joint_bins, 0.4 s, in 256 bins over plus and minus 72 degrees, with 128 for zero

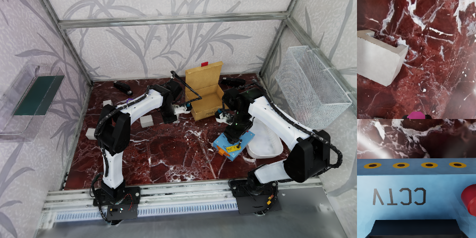R joints 22 77 67 -83 2 -18, 185 -231 152, -4 -4 -100, 65 -76 1, 64. L joints -37 112 92 -58 -2 41, 337 53 96, 18 -10 -98, -97 -21 -16, 14. Camera -199 32 872, 57 -2 -82, -6 -100 -2

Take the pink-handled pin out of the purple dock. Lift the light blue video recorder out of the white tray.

128 128 128 128 128 128 61 114 146 140 122 124 129 0
